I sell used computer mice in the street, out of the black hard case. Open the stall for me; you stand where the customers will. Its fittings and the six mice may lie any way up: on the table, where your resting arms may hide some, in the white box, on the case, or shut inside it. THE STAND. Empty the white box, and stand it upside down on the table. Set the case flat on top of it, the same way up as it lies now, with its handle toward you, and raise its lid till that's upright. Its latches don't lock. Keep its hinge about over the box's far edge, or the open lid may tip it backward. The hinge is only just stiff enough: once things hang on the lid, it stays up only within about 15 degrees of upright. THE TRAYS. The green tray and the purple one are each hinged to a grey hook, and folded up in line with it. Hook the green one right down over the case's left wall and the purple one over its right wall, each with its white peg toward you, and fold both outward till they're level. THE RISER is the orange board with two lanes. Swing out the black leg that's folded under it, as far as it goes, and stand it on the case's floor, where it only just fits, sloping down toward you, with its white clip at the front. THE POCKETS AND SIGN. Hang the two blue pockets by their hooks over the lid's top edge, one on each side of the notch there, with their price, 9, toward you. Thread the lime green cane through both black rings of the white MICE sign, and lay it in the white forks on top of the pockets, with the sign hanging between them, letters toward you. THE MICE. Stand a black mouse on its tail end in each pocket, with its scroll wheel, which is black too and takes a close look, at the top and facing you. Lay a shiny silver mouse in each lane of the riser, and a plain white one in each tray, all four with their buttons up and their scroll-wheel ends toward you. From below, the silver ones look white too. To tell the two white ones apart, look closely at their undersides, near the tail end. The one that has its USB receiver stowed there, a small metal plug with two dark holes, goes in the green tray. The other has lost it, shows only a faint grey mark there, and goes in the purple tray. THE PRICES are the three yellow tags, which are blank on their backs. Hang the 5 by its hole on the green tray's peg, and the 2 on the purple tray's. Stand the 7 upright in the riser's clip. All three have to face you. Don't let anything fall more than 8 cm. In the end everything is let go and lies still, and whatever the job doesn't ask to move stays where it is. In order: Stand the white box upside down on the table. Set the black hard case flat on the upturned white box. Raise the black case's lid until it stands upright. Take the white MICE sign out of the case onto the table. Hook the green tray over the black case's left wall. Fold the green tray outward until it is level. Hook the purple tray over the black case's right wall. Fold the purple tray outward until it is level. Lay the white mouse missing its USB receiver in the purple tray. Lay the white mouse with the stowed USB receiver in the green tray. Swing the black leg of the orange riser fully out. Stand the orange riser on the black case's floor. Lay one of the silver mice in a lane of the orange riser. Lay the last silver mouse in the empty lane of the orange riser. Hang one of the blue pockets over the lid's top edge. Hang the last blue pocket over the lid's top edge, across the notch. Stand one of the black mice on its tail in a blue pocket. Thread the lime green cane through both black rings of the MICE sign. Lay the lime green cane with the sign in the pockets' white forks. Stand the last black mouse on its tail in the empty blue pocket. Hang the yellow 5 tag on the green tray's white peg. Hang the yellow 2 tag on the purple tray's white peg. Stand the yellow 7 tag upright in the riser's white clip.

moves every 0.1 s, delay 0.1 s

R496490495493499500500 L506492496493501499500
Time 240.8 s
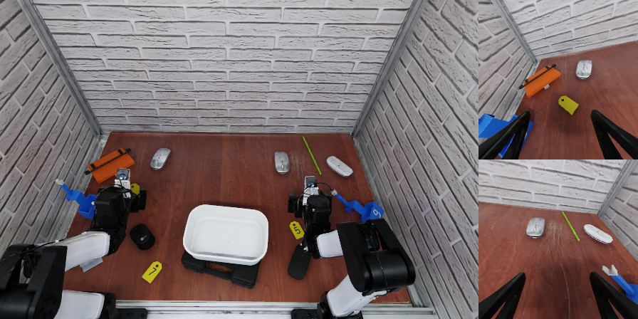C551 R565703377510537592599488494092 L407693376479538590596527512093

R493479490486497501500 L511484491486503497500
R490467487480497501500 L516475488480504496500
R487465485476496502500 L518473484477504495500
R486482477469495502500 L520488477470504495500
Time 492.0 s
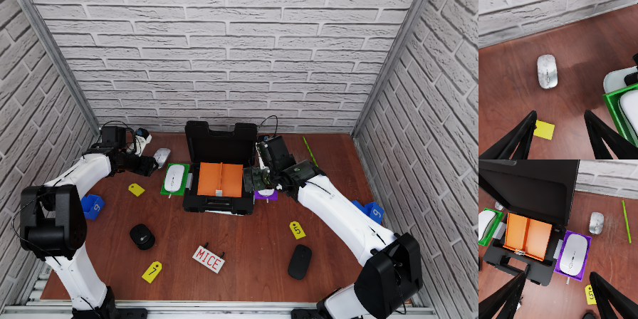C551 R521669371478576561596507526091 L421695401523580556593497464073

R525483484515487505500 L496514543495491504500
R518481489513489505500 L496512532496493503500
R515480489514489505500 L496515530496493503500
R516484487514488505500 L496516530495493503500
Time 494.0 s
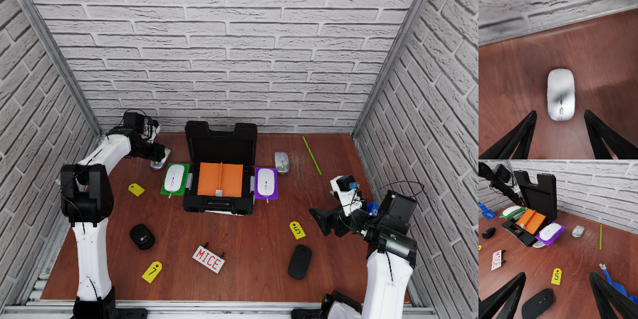C551 R562663344450545574584503554091 L420706422511587548597501476073

R497496490505492502500
R498494491505493502500
R498492492506493502500
R496490494506494502500
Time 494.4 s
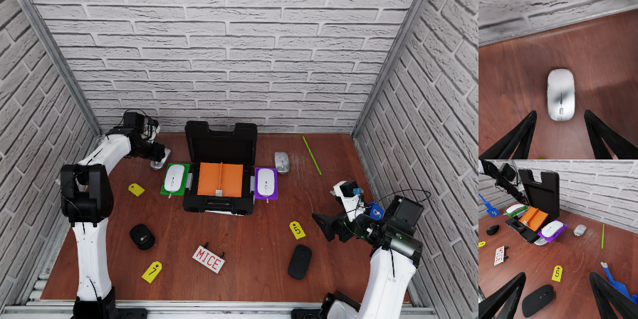C551 R564665341448545573582503557091 L420706422511587549597501476073

R494490495505494502500
R493489497505495502500
R494489498504496502500
R495490499504497502500
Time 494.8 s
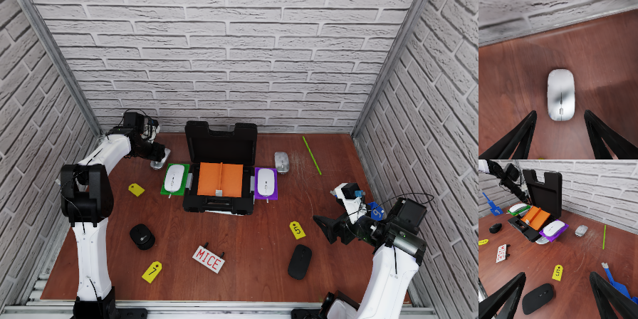C551 R564665340446544572580503559091 L420706422511587549597501476073

R495490499504498503500
R496492500504498502500
R497494500503499502500
R499496500
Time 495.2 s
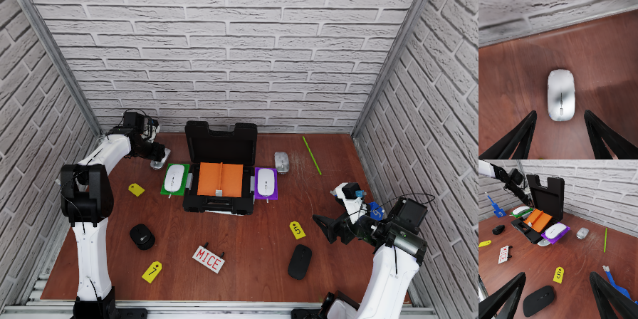C551 R563663340443541571579503561091 L420706422511587549597501476073

R500498500
hold
hold
hold
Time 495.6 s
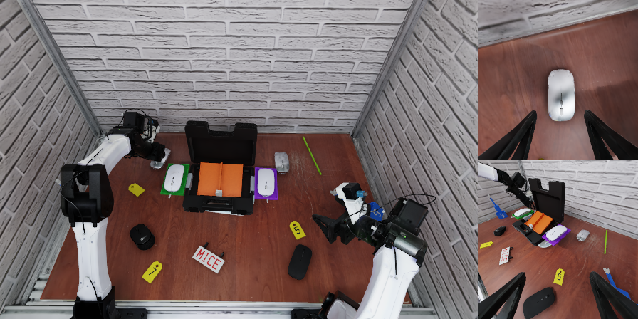C551 R562662340443539572579502561091 L420706422511586549597501476073

hold
hold
hold
L502509504
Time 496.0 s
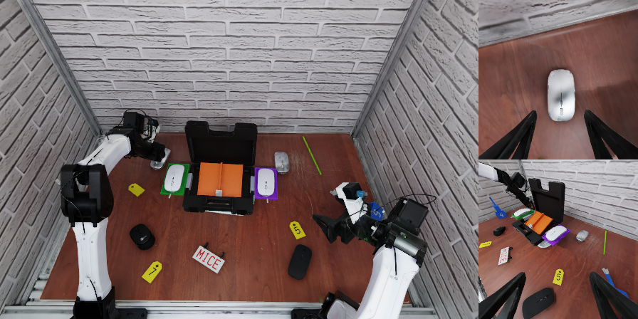C551 R562662340443539572579502561091 L420706422511586549597501476073

L503517508
L503518508
L503522507
L504519506
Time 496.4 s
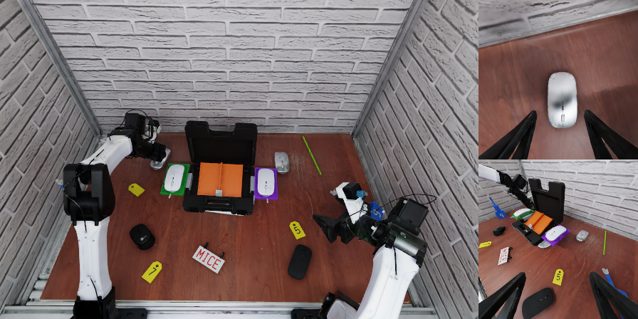C551 R563662340443539572579502561091 L420709424511586549597501476073

L504516508
L504512506
L504511505
L503511504499499499500
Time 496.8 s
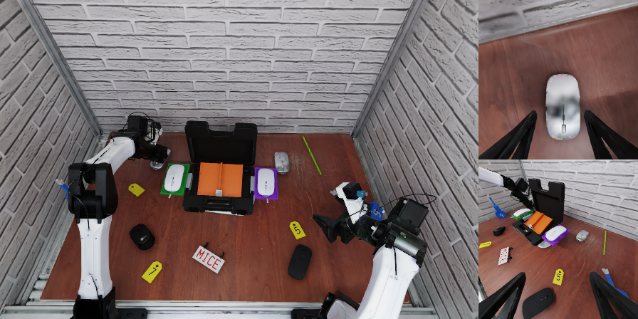C551 R563662340443539572579502561091 L420713426512586549597501475073

L503512504
L503513504
L503514503
L504512502
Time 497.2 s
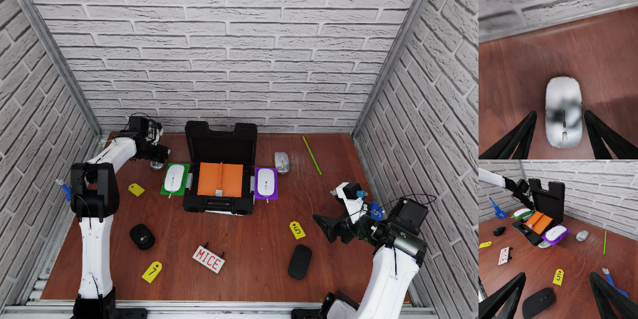C551 R563662340443539572579502561091 L420715428512586550597501476073

L504509501
L503506500
L503505500
L503506499
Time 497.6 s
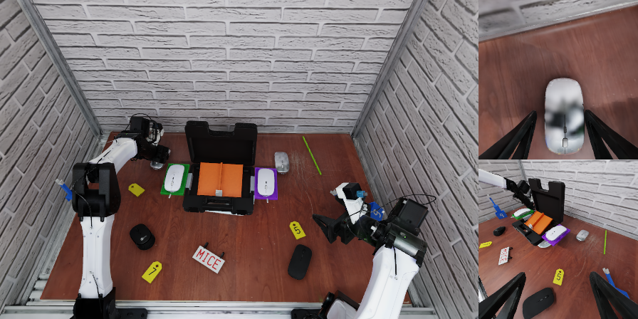C551 R562662340443539572579502561091 L421716429512586550597501476073

L503506499
L503506499
L502505499
L500502499
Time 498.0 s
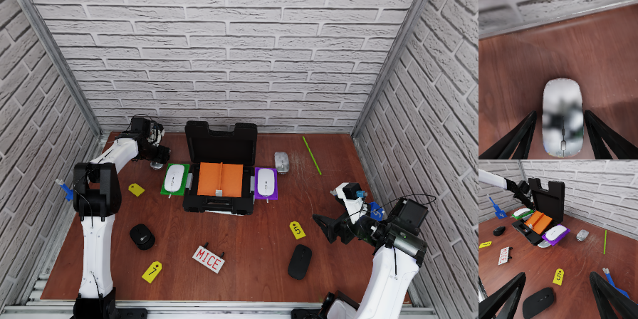C551 R563662340443539572579502561091 L421717428512586549597500476073

hold
hold
hold
L499499500501500500476
L499499500501500500476
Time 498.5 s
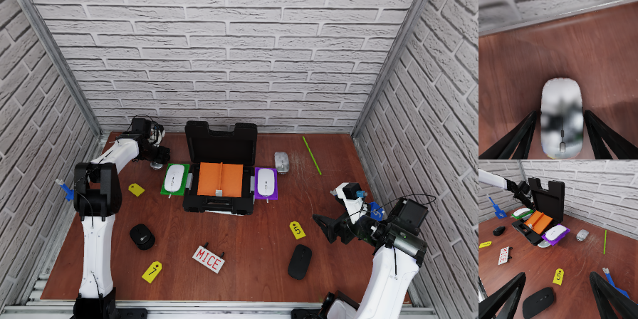C551 R563662340443540572579502561091 L422718428512587549597500476068

L499499499500500500487
L499500498500500500494
L500500498500500500494
L500500498500500500494
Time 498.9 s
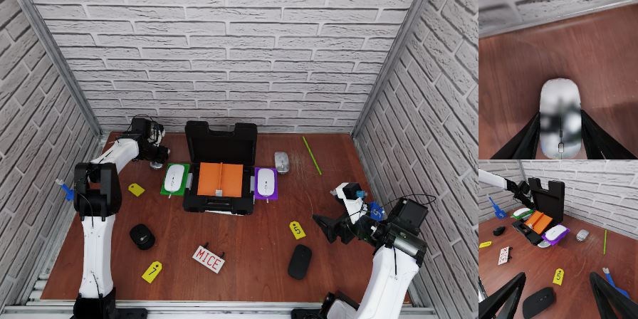C551 R563662340443540572579502561091 L422718429512586549597500476056

L500493497499500501504
L499486497
L499471496
L499455496
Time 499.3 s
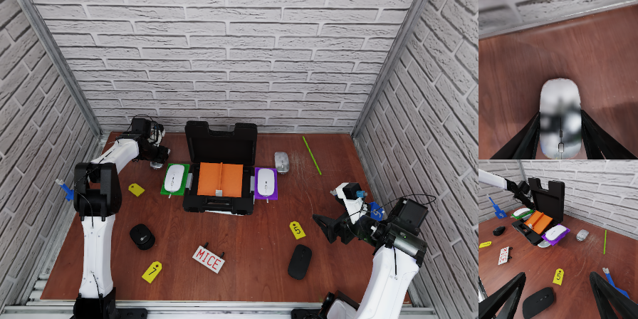C551 R563662340443540572579502561091 L422718428512586549597500476056

L499456499
L499462502
L499473499
L499479499
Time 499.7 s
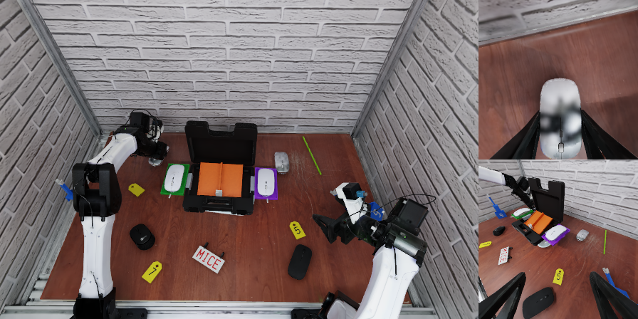C551 R563662340443540572579502561091 L422712428512588547597499476056

L500477502503500500500
L499477503504500500500
L500477504504500500500
L500479504504500500500
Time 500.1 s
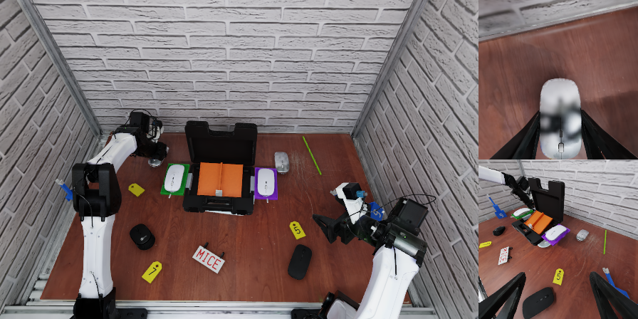C551 R563662340443540572579502561091 L422711427512588546597499476056

L500486504503500500500
L500496501
L500505499
L500507498
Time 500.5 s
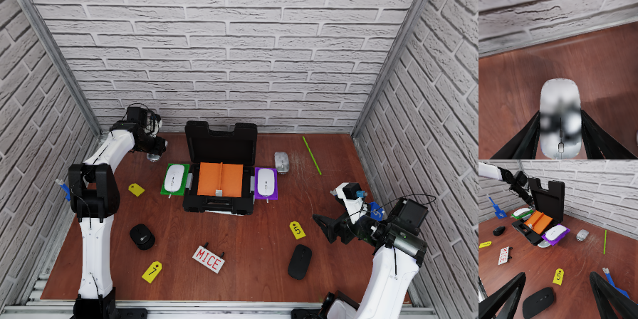C551 R563662340443540572579502561091 L422705429512586550597500476056

L500507499
L500507499
L500507499
L500506499
L500506499
L500506499
L500506499
L504486491502498502500
L509465483505497504500
L512444473508496504500
L514420474515495503500
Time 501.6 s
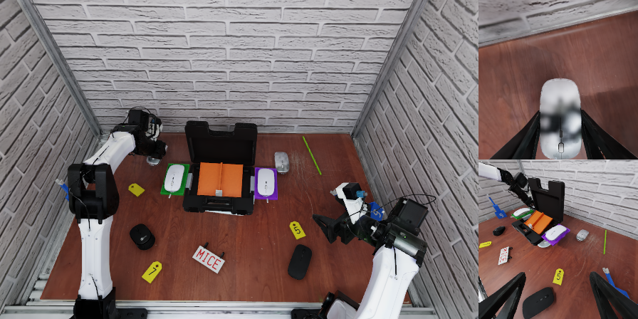C551 R563662340443540572579502561091 L422706424509588547597502477056

L508430486515496502500
L504438483515494501500
L504449477514494500500
L509456461512493499500
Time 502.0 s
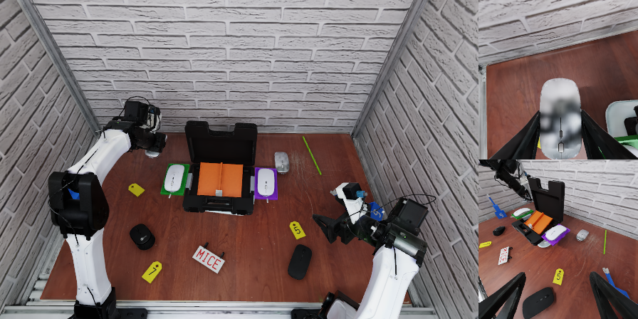C551 R563662340443540572579502561091 L427685416506581558598507480056

L516447457516494497500
L524449464518494496500
L526459470518494495500
L526473476516494494500
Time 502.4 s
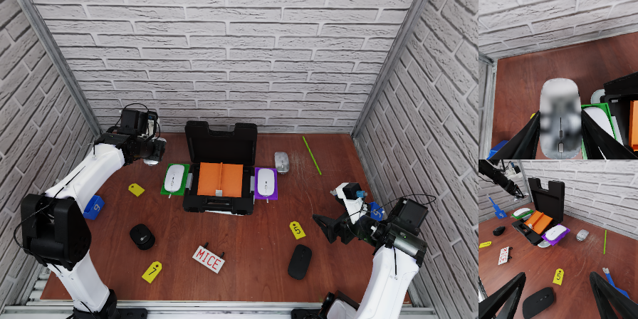C551 R563662340443540572579502561091 L432674400504576565598508484056

L528488480512494495500
L531493483511494495500
L534493486512494494500
L535496488512494494500
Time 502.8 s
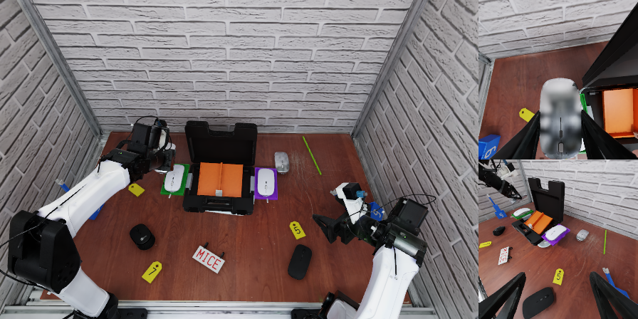C551 R563662340443540572579502561091 L443673391506571571599506486056

L534497490511494494500
L534497493511493494500
L521493498510494495500
L522497500509494495500
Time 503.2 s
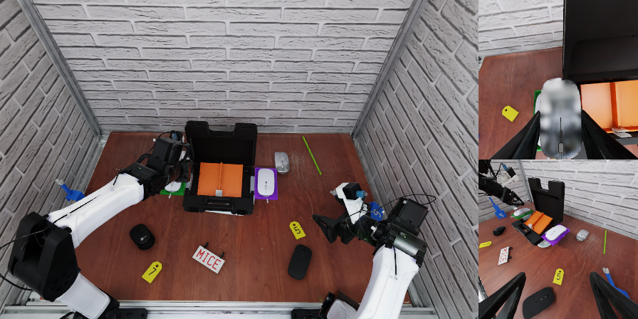C551 R563662340443540572579502561091 L456677385507567574599504487056

L525502501508494496500
L529508501507494496500
L526511501505496497500
L520514502503495498500
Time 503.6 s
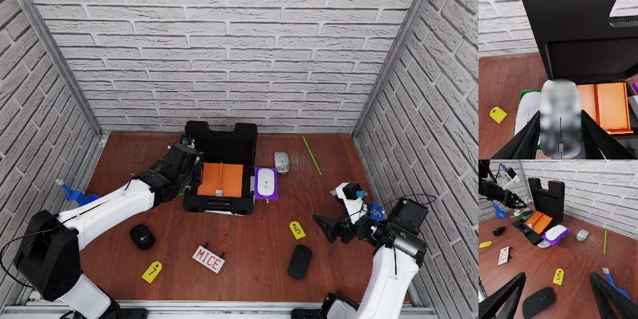C551 R563662340443540572579502561091 L466677384508563578599502488056

L515511503503495498500
L515508504504495498500
L516506503504497498500
L514504503504497498500
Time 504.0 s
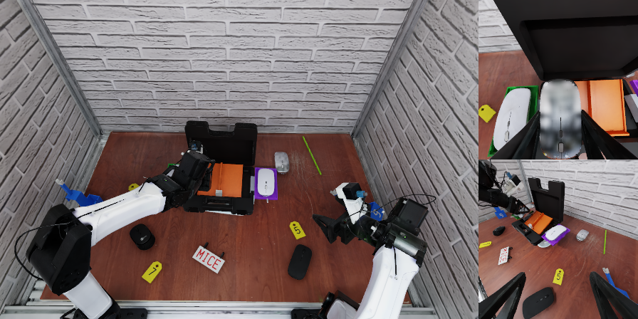C551 R563662340443540572579502561091 L471682383507563578599501490056

L510502504504497498500
L509502505503497498500
L509502505503497499500
L510502505503497499500
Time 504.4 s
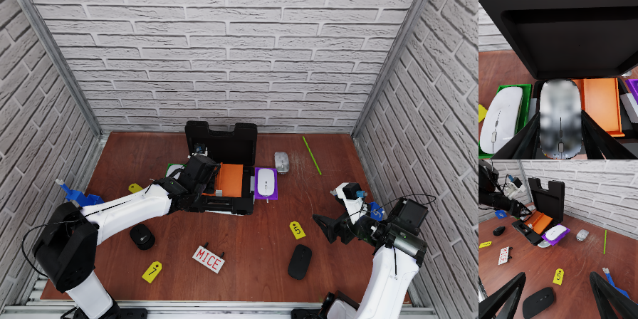C551 R563662340443540572579502561091 L474684382507562578600501490056

L511501505504497499500
L508497506504497498500
L506493507505497497500
L503492508504497497500
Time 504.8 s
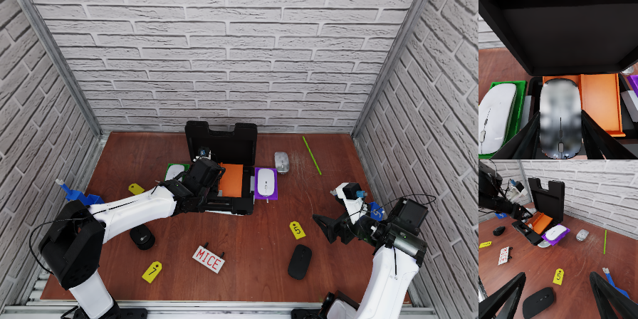C551 R563662340443540572579502561091 L476686381506563578600502491056

L503492508504498498500
L503493507504498498500
L503493507504498498500
L503494506503498499500
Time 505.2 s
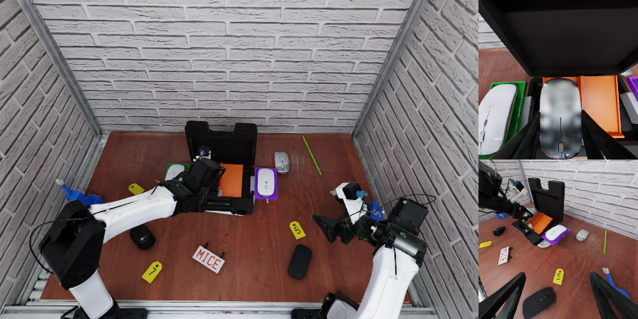C551 R563662340443540572579502561091 L476686382506562578600501492056

L502495505
L501497502
hold
hold
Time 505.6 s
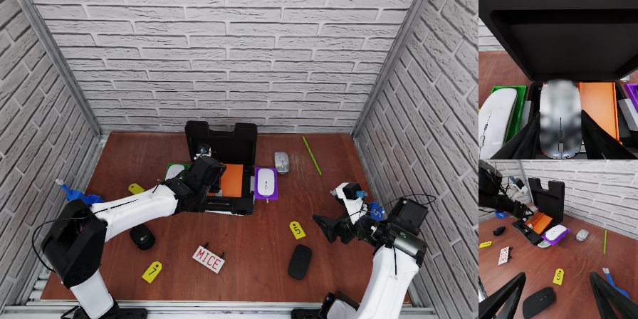C551 R563662340443540572579502561091 L477684384505560580600500493056

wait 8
L499507501
L499512503
L499512503
L499516503
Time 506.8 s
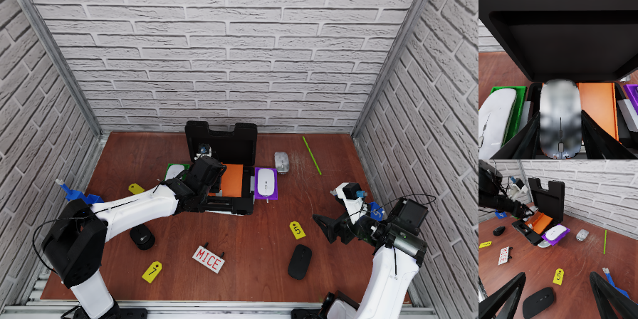C551 R563662340443540572579502561091 L477684384506559580600500493056

L498517502
L499517502
L498514502
L499513503
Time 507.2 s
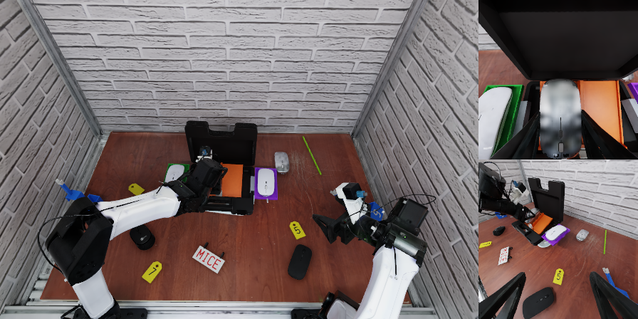C551 R563662340443540572579502561092 L478687384505559580600500493056

L499513504
L499515504
L498514503
L497511502
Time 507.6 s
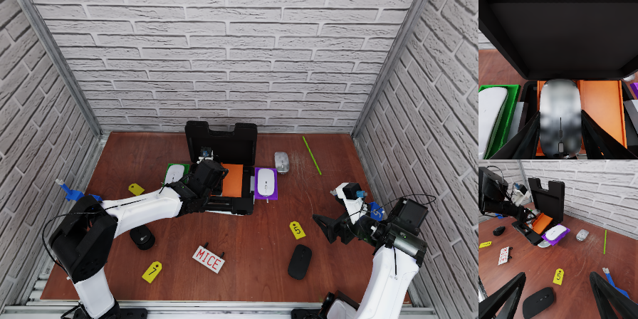C551 R563662340443540572579502561092 L478689385506559581600500493056

L497508501
L496507501
L496507501
L496507501
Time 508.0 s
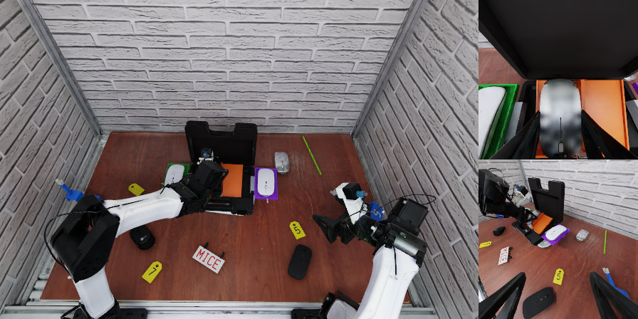C551 R563662340443540572579502561092 L478690385506559580600499493056

L498504501
L500503500
hold
hold
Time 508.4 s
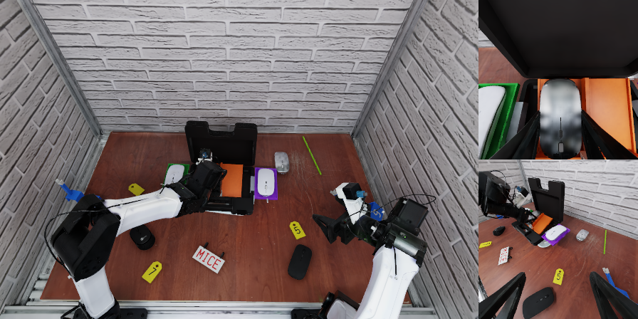C551 R563662340443540572579502561092 L477692385506560580600500493056

hold
hold
L500500500500501500514
L500500500500501500508
